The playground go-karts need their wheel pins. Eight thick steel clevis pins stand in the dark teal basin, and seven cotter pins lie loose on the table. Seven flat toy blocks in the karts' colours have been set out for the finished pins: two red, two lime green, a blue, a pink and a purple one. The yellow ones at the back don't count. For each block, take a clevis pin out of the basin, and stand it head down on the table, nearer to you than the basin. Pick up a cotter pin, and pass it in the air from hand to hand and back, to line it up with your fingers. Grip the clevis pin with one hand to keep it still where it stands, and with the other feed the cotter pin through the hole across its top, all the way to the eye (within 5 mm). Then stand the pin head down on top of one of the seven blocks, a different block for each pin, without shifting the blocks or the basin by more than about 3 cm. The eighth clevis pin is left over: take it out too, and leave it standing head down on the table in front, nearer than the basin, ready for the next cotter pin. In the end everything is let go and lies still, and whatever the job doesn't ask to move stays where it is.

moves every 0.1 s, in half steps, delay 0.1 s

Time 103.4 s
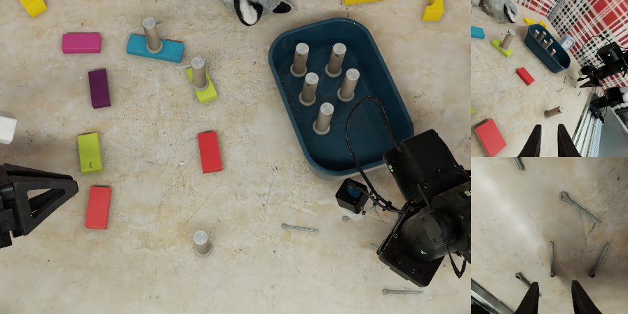C568 R558704297494600505557499582031 L453672311587532537549436441015

R496500498
hold
hold
hold
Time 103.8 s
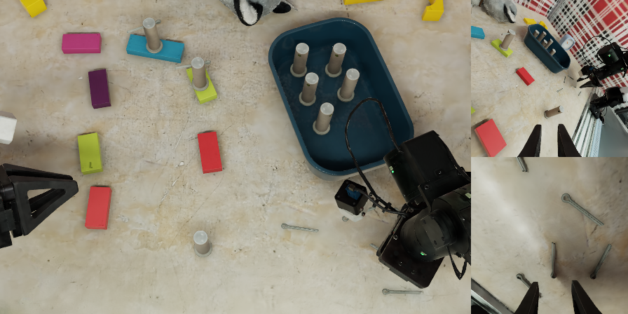C568 R558704297493600505556499583031 L453672311587532537549436441015

hold
R499506506502500502489
R495512514506500503489
R497528510504500502492
R498540504500498500500
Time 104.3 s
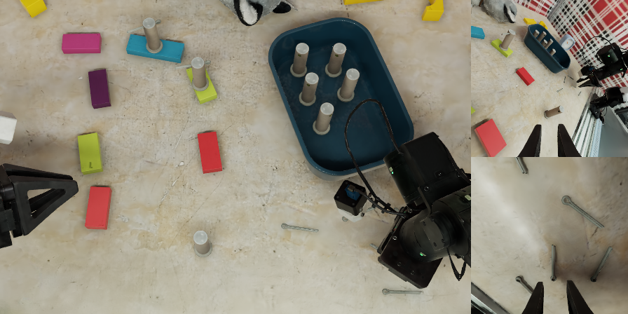C568 R557705297492599507556499583021 L453672311587532537549436441015

R500540500
R500532500
R500520504
R500516504500500500500
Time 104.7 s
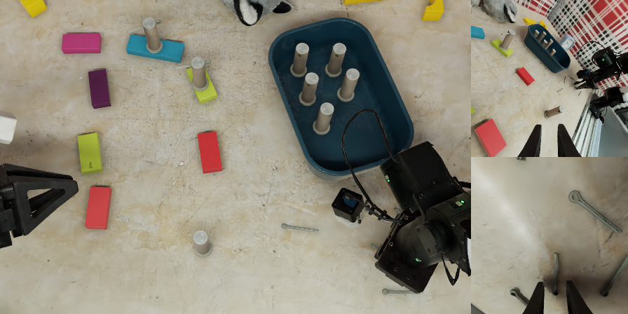C568 R558710297493600506555499583021 L453672311587532537549436441015

R500512502
R500508502
R502506500
R502504500
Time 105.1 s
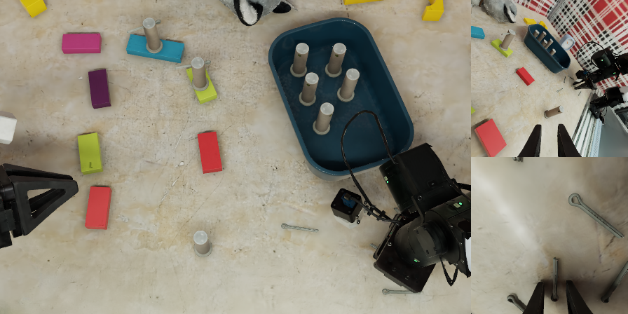C568 R557711297492599507555499584021 L453672311587532537549436441015

R502504498
R502506498
R502504500
hold
hold
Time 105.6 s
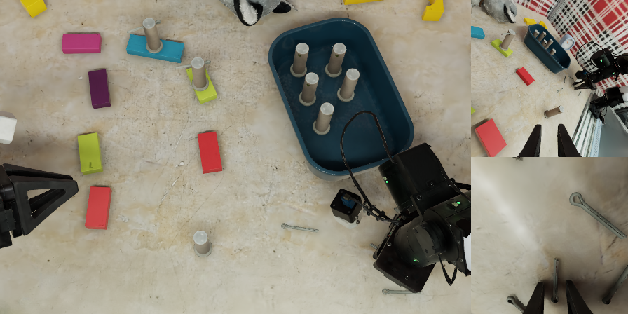C568 R557712297492600506555499583021 L453672311587532537549436441015

hold
R502502500498500498480
R502502500498500498480
R502502500500500498492
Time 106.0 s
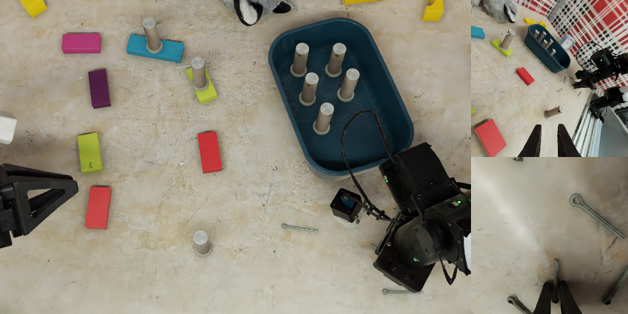C568 R557712297492600506555500583006 L453672311587532537549436441015

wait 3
R509490487494498497498
R514478475489496493498
R511446485498488494498
R506414498508482497498
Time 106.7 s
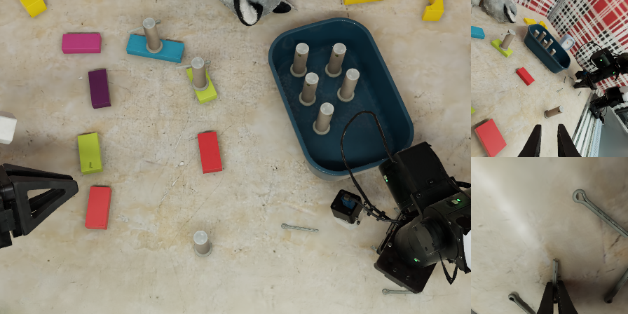C568 R558711296493600503554501584003 L453672311587532537549436441015

R480382526530466503498
R459368542547452506498
R431388540553436506498
R413410537554428503498
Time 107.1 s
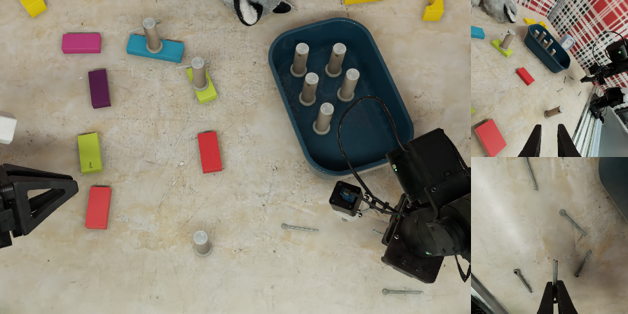C568 R554695300490598518540488591003 L453672311587532537549436441015

R401434536556424501498 L503500512498494500500
R393440545561424505498 L506500524496488500500
R386434554567426510498 L530504518498482502500
R382432556571428514498 L551512506498478504500
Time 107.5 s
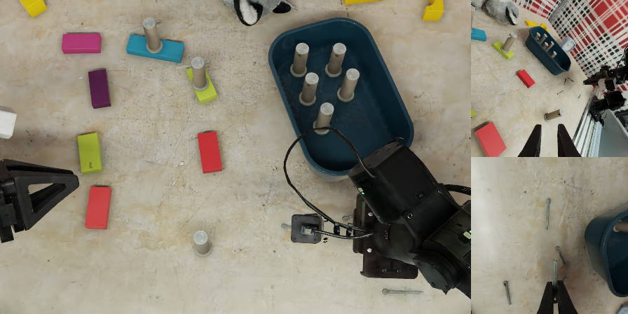C568 R540689303480592533502467594003 L454671313586532538550435443015

R382434554571430514498 L583514489504478502500
R382436550571434514498 L601504487510476497500
R382440548565442513498 L621500478509482489500
R381442544561450513498 L629490477509486483500
